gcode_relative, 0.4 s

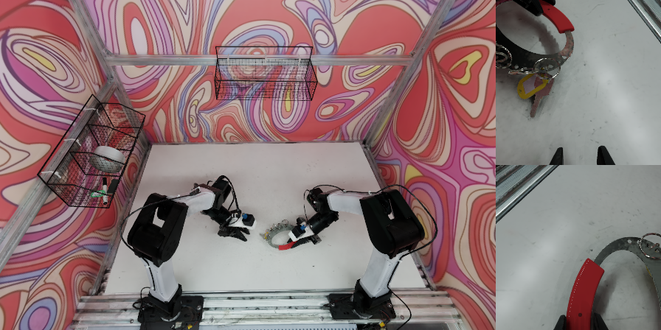R 195 -104 41, -37 70 -61, 86 50 5, 18. L 222 68 56, -33 -67 -67, -92 38 6, 24. Camera -118 59 880, 63 0 -77, -1 -100 0

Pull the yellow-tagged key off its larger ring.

T1 G91 G1 X-0.3 Y0.0 Z0.3 A-0.2 B-0.1 C0.0 S0.0
T2 G91 G1 X0.8 Y-0.1 Z0.9 A0.3 B-0.3 C0.1 S25.6
